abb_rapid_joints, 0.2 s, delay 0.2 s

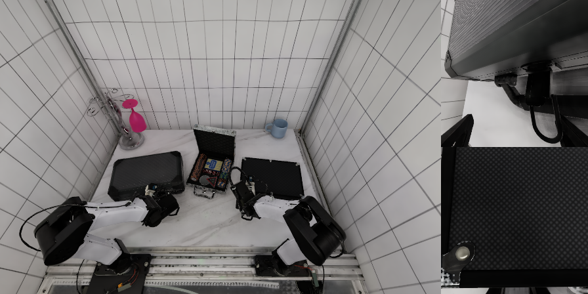R joints 35 83 30 -11 21 38, 267 -194 21, 54 -8 -84, -14 -99 0, 23. L joints -45 81 32 -48 -52 -45, 212 283 64, 51 61 -61, 14 -76 -64, 91. Camera -149 -82 881, 66 2 -76, 1 -100 -1
T_ROB_R: MoveAbsJ [35.2,82.9,29.6,-10.7,21.4,37.7], vmax, fine, tool0;
T_ROB_R: g_MoveTo 22.9;
T_ROB_L: MoveAbsJ [-44.9,81.4,32.1,-47.7,-52.4,-44.8], vmax, fine, tool0;
T_ROB_L: g_MoveTo 91.4;

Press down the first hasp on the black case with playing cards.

T_ROB_R: MoveAbsJ [35.3,83.0,29.4,-9.6,22.4,38.1], vmax, fine, tool0;
T_ROB_R: g_MoveTo 22.6;
T_ROB_L: g_MoveTo 92.2;
